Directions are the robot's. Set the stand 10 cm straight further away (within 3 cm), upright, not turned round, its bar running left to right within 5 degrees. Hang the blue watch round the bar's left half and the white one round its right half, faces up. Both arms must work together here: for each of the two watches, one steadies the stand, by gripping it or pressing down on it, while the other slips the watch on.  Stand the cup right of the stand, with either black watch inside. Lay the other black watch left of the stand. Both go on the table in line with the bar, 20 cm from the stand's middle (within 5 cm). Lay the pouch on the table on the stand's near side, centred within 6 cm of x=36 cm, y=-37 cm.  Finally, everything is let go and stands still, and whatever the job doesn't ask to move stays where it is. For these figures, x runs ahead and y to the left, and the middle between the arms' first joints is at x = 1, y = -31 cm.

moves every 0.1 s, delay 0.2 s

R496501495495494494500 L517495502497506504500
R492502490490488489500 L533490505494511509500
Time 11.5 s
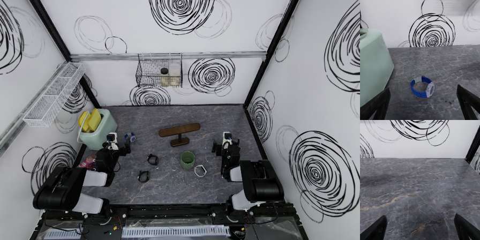C550 R561701378496528596600501504093 L415692374504517599600499496092

R487501484484479481500 L556478508491519515500
R483502481479473476500 L569473510489525521500
R479509477474467473500 L573477503485527525495
R476519470470464471500 L572486496481528528495
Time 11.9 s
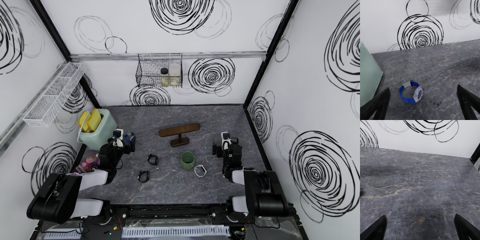C550 R559698375488537592598488518093 L430683377519520596597508479092

R476525463468461472500 L567486483480529529495
R476525458469458474500 L563480473481530529500
R475519457471455479500 L561489474483534529500
R474517456473452483500 L562501478484538529500
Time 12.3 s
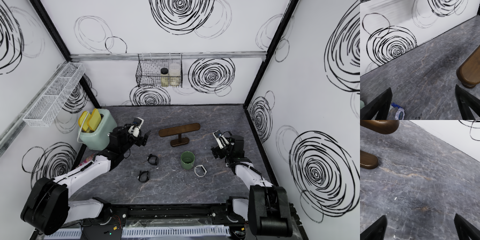C550 R554700369474564573579471554093 L455670378539538584583525450086

R473515454475450488500 L563529494484541529500
R472512452477448493500 L564547504484543528500
R471508450479447500500 L551544505488537522500
R470504450481447505500 L539532501492530516500
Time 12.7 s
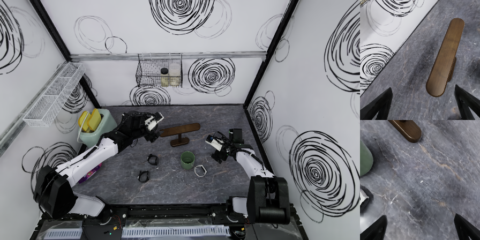C550 R549704360461583540543478588093 L476670380553560560550534421086

R469501449483447512500 L522512493496520508500
R468498449484448516500 L513498492499513503500
R472495455487457517500 L507496492500508501500
R477492461489466516500 L505497494500506500500
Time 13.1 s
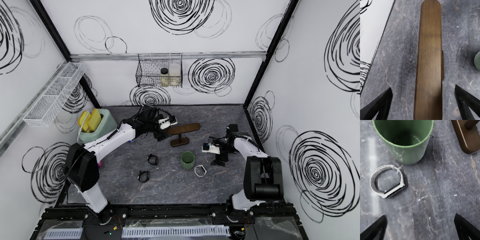C550 R543707350448585502496495600093 L484679381556571543528533410086

R484488471492479512500 L506496496500504500500
R489487480494488509500 L506495496500504499500
R491488486495494506500 L505495497
R492490489495497505500 L503498498
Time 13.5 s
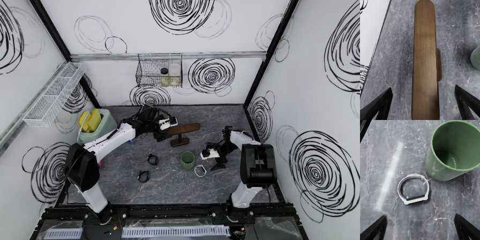C550 R539708343442580483470499595093 L485679380557572541524533409086

R493491490495498505500
R493491491495498504500
R495492491495499503500
R496495492495500502500
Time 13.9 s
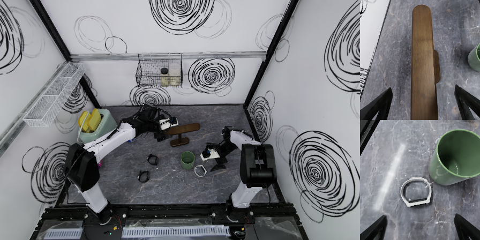C550 R538706342441578481467498595093 L486678380558571540523533408086

R498498494496500501500
R499499496
R500500499
hold
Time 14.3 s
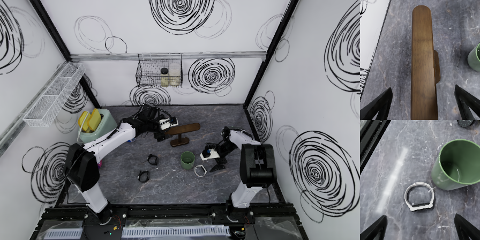C550 R537705340439576478467501594093 L486678380558571540523533408086

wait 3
R497510499 L504505503
R492519498 L508510505
R487531495 L512516508500500500494
R484540494 L514519510501500500494
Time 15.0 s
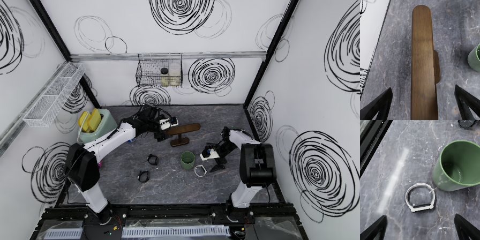C550 R536705340439576477466501594093 L486679380558572539522532408086

R486540497 L513518513502499499489
R487537501502503500500 L512515514503498499492
R490528504503504501500 L509510513503498498492
R492522504503504501500 L507507512503498499500
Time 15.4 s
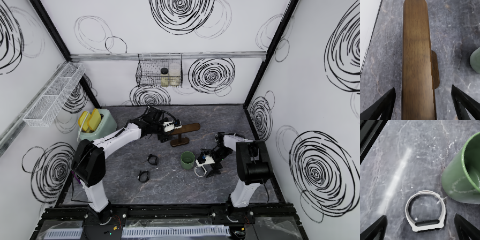C550 R532716337440576474464504593093 L490686382558573537520531407075

R495513505502504501500 L504502509502498499500
R497508503502503500500 L502499507502498499500
R499505501 L501497505502498499500
R500504499 L501496504502498499500
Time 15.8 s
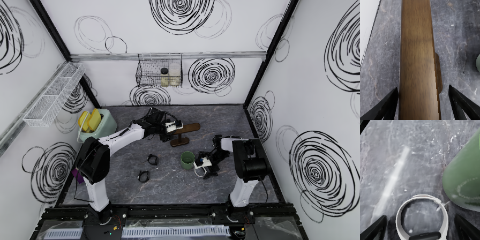C550 R529722337440576476465502594093 L492690384558573537520531407070

R500504498 L500497504502498499500
R500504497 L500497504502498499500
R500503498 L500498503
L499499502
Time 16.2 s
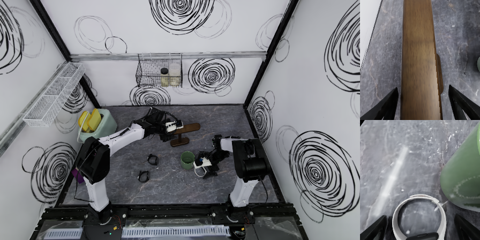C550 R529723338440576477466501594093 L492689384558572538521532408070

hold
hold
hold
L499501498
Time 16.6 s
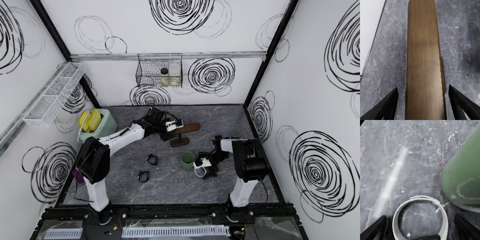C550 R529723338439576478467501594093 L492689385558571540522533408070

L499501498
L499501498
L499501498
hold
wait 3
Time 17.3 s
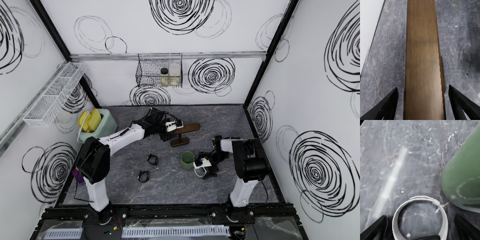C550 R529723338438576478467501594093 L492689385558571539522533408070

R501500500499500499463 L500498500500500500460
R501500500499500499463 L500498500500500500460
R501500499499500499480 L500498500500500500460
L500499500500500500460
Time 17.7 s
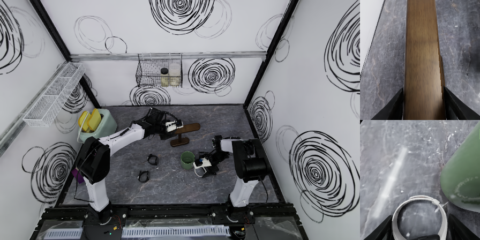C550 R529723338439576479467501595060 L492690385558571539522533408046

L500499500500500500460
L500499500500500500460
R501491499499500500506 L500490501
R501481499 L500482502
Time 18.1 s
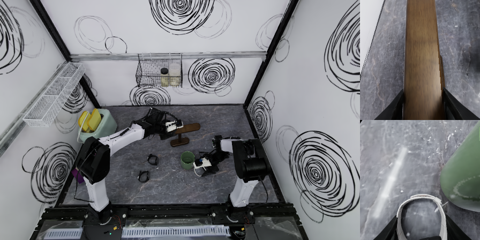C550 R529723338439576479467501595059 L492690385558571539522533408046

R516465505494509499500 L500478518500504500490
R528451514491519499500 L501476535501508500490
R537449524484530499500 L504480552502512498490
R538455525478535499500 L500490558502515498490
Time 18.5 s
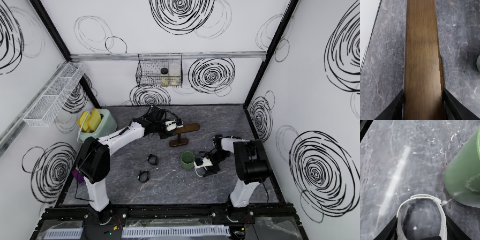C550 R532718337441577477471506595059 L492687386556574537520531407046

R530465525473538501500 L499499552500516498490
R524472526469539502500 L501502545500518497490
R519478528468541503500 L504506524499516497490
R516478532469542504500 L505509507499513496490
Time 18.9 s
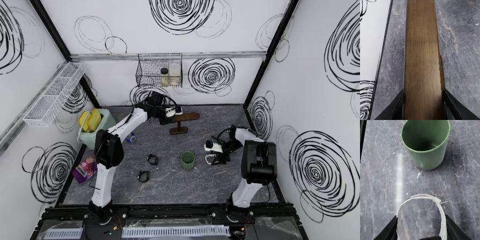C550 R546705349438577486512526596059 L491684409559573533511533406046

R513478535470544504500 L504512493498509497490
R511478538470545505500 L507509494500507495490
R507479541470545506500 L507505498501506495490
R505480542470545507500 L506504498501505496490
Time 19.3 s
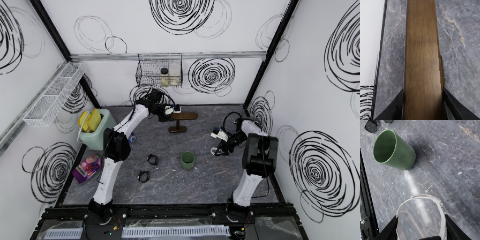C550 R552700357436576489544548576059 L490689412561574528506531405046

R501482543470545508500 L504503498500504497490
R499482544469546509500 L504503498500503497490
R496483545469546510500 L503503498500503498490
R493484546469545511500 L503502497500503498490
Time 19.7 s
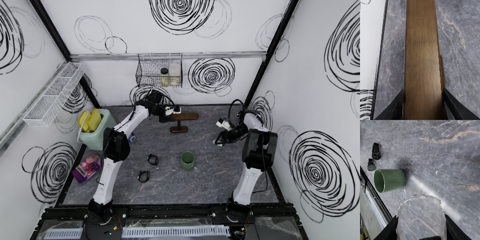C550 R555695371434575496571565528059 L491689412563572528504532406046

R489485546470545512500 L502502497499503499490
R487485547470544512500 L502502497
R482486547470543513500 L501502497
R481487550472543513500 L502502497
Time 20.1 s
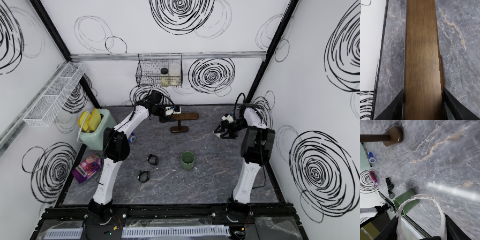C550 R554693383431573503570567474059 L491690412564572528504533406046

R481488550472543514500 L501502497
R482488551472544514500 L501502498
R482488553473543514500
R482487553473543514500
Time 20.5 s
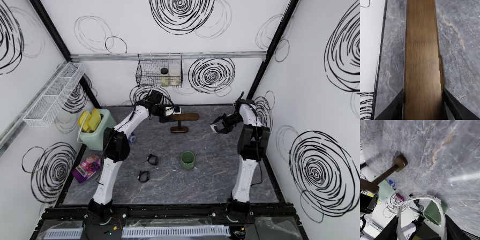C550 R549691393430571508550556434059 L491690411564572527502533406046

R484489547479535512500
R487490540484528511500
R492492528492518509500
R496494520498510507500
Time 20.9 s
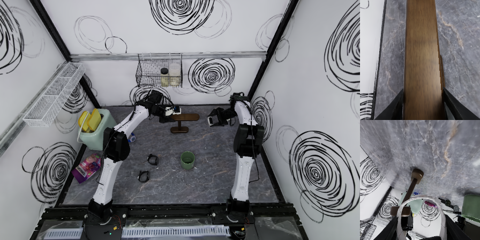C550 R545689405430570515515535408059 L491690411565572526501533406046

R498495515502505505500
R498495514505502504500
R498495514506500504500
R498495513507499504500
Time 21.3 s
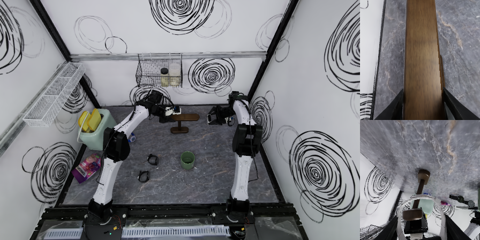C550 R544689407431570517502526404059 L491690411565572526501532405046

R498495511506499503500
R498496508505499502500
R499496505503499502500
R500497503
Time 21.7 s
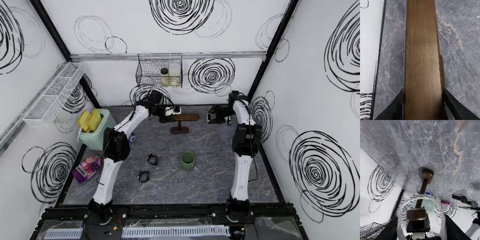C550 R543688410429568520501530405059 L491690411565572526502532405046

hold
hold
R500501498
R500501498
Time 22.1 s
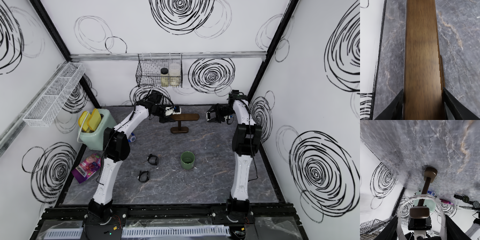C550 R543687411428566521501532405059 L491690411565572526502532405046

R500501498
R500501498
hold
hold
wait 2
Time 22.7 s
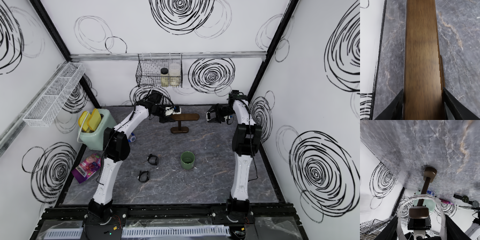C550 R543687411428566521502531405059 L491690411565572526502532405046

R496501500
R492500500
R486499501
R479498501
R480498501
R484496501
R493494502501503499500
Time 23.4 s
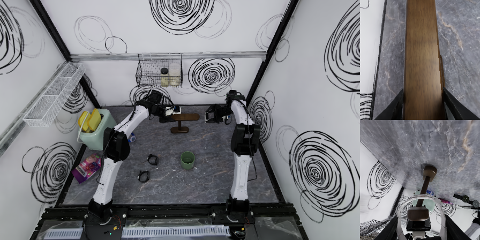C550 R538688411427566518503530405059 L491690411565571526502532405046

R499493502502503498500
R500492501502503498500
R500489501503502498500
R500489500503502498500
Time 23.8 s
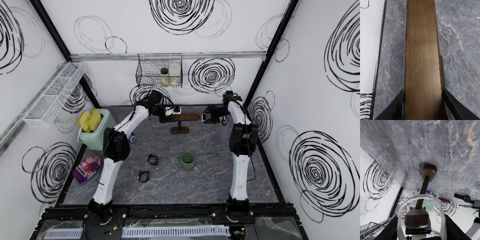C550 R536690411427566518503529404059 L491690411565571526502532405046

R500488500503502498500
R500488500503501499500
R499489501
R499495501
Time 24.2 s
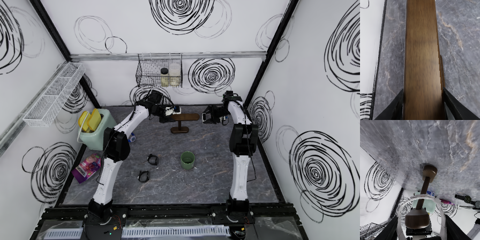C550 R536689411428567520502530405059 L491690411565571526502532405046

R500499500
hold
hold
hold
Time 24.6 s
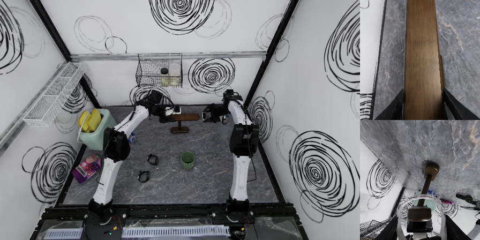C550 R536687411428566521501532405059 L491690411565571526502532405046

R496500500
R491499500
R484497500
R478496499
R474495499
R473496500
R472498501
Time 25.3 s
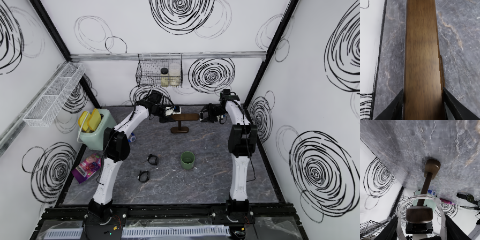C550 R530686411428567520502531405059 L491690411565571526502532405046

R471499502
R472502502
R473504503
R481506503
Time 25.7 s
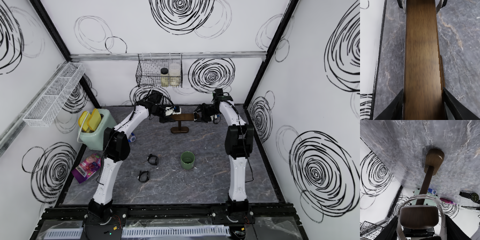C550 R520686410428567520503532405059 L492690411565571525502532405046

R488506504
R496503503
R499502503
R500501502500501500533
